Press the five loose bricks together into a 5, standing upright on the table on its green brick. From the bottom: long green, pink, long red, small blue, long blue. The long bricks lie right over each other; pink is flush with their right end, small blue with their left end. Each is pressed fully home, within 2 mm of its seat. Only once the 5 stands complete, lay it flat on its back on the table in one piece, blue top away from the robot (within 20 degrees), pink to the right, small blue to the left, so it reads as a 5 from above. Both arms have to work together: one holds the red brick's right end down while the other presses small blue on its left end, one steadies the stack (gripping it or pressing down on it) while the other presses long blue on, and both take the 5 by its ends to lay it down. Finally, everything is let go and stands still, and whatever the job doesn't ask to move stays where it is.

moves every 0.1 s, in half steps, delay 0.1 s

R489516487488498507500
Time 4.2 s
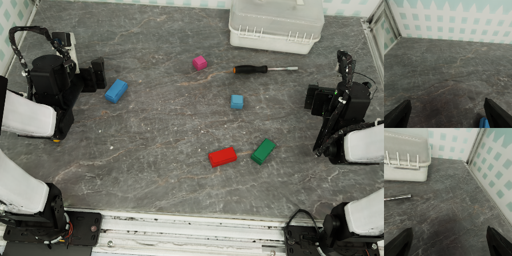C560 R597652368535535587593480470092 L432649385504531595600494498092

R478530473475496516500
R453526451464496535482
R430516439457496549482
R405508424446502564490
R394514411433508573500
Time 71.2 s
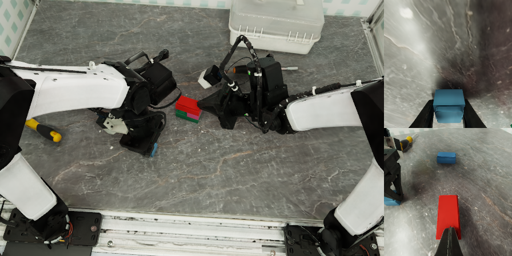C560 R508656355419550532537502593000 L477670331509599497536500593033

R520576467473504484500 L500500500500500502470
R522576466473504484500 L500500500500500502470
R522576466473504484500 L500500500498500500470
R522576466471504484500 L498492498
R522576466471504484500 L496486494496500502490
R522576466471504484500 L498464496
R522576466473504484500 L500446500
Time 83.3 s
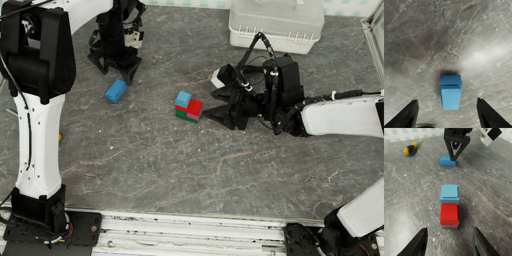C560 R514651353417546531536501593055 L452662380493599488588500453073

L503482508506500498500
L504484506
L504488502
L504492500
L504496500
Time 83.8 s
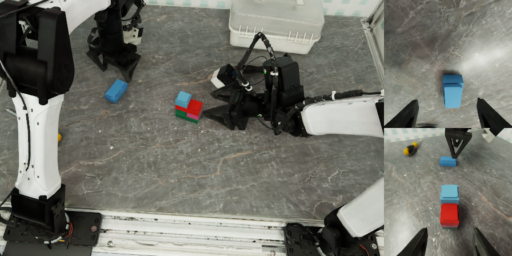C560 R514651353417546531536501593055 L452660382494599491588501453073

hold
hold
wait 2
R496506504 L502510494
R490512507502502500500 L501518490502498500500
R483526509 L501532484
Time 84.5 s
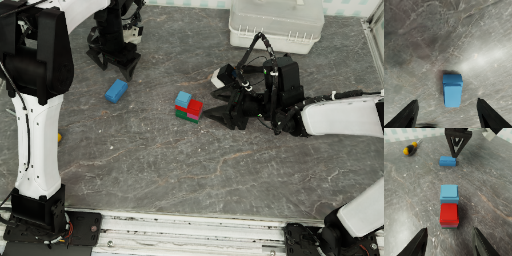C560 R514651353417546532536501593055 L452659382495599491588501453073

R477542512 L498544478
R469550510 L499550486
R467546512496504500500 L502552494500498500500
R469528514 L504544500
R473516518 L502538500
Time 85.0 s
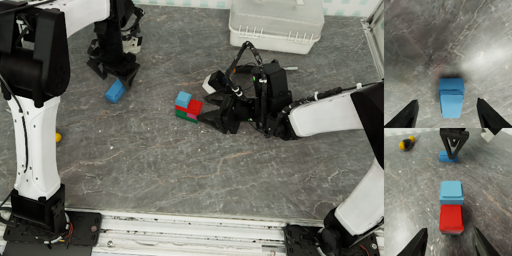C560 R509658353418548532537501593055 L451665379495600492588501453073

R481506519 L502534496
R485500519 L499530492
R489500517 L499526490494498502500
R489500513 L499524488492498503500
R491502513 L499524486492498503500
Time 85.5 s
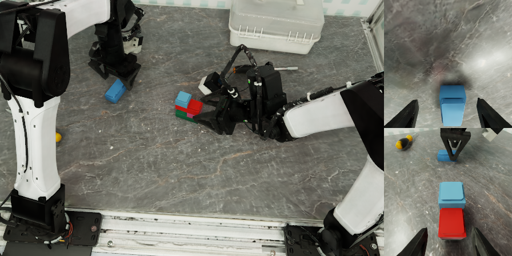C560 R508659354418548533538501593055 L452667380495600494588501453073

R493502509 L499524486492498503500
R494502504 L499524488492498503500
L499522490494500502500
L499518492
L500514494
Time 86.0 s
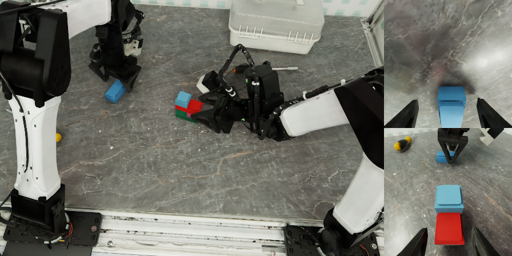C560 R506659355418547533538501592055 L452669379495600492589501454073

L500506500
hold
hold
hold
hold
R502500500500498498460 L500498502500500500460
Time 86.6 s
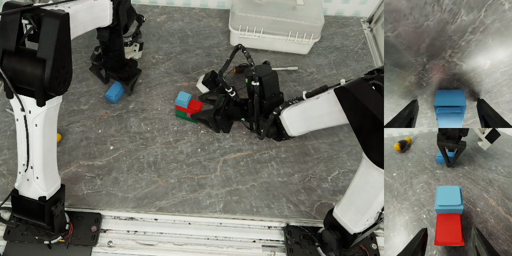C560 R506659355418546533538501592055 L452670378495599491589501454073

R502500500500498498460 L500498502500500500460
R502502500500498498463 L500498502500500500460
R502504498498498498469 L500498502500500500465
R502502498500498500469 L500498502500500500470
R502502496500498500469 L500498502500500500470
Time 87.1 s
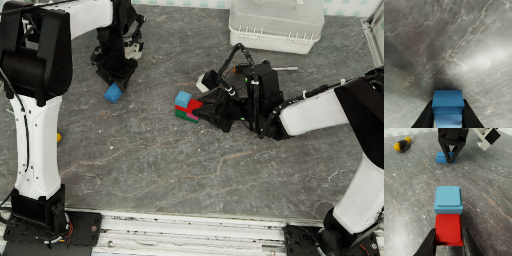C560 R506659356418547533538501592031 L452670378494599491589501454031

R500502496 L500498502500500500470
R503512490496500498490 L498488498
R507522487492500495490 L498480494498500500490
R511530483487502493490 L499458492498498500490
R515538479485502491490 L504438494500494500490
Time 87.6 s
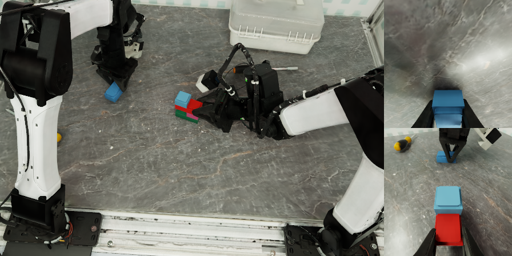C560 R506659356418547533538500593031 L452669379494599490589500454031

R516548475481504489490 L519422489502478500490
R520554473479504487490 L535414480506462500490
R520554473479504487490 L560416464508434497490
R520554473479504487490 L577414453510412497490
R520554473479504487490 L589416450510394495490
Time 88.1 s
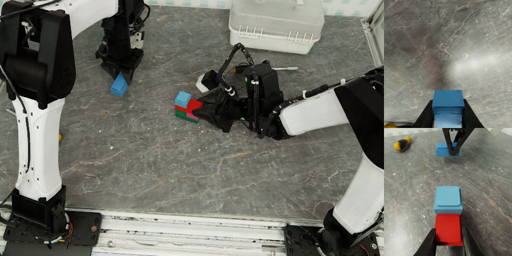C560 R506659356418547533538500593031 L458660377495599491596502471031

R520554473479504487490 L593420452510382495490
R520554473479504487490 L591426454510376493490
R520554473479504487490 L589428454508374493490
R520554473479504487490 L589434454505374492490
R520550475481504487490 L589440456503374490490
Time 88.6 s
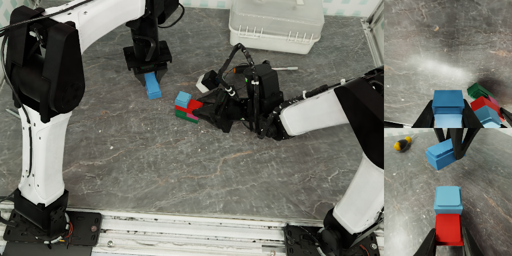C560 R506659356418547533538500593031 L479651368501600494594501535031

R518550475479504487490 L585454456499378488490
R518550475479504487490 L581464458497382488490
R518550475479504487490 L564476470499402490490
R518550475479504487490 L551486480501420490490
R518550475479504487490 L528492492501446492490
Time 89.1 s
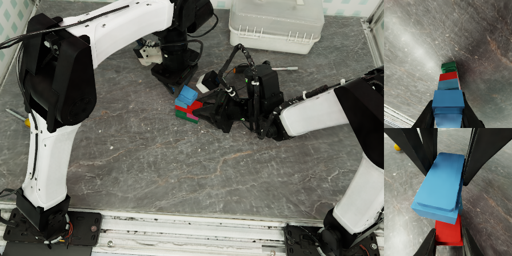C560 R506659356418546533538500593031 L496648359507600495554500584031

R518550475479504487490 L512498497502464494490
R518550475479504487490 L500496496502480496490
R518550475479504487490 L496494496502488498490
R518550475479504487490 L494488496502494498490
R518550475479504487490 L494486496
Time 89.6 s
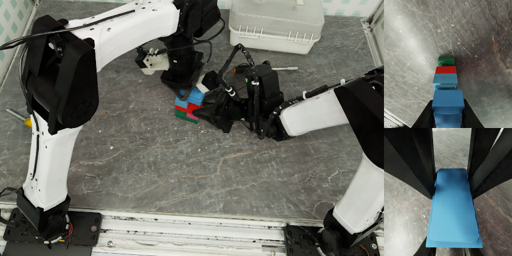C560 R506659356418546533538500593031 L499649359509600497538500592031

R518550475479504487490 L494486496
R518550475479504487490 L494486496
R518550475479504487490 L494486496
R518550475479504487490 L496486496
R518550475479504487490 L498490498
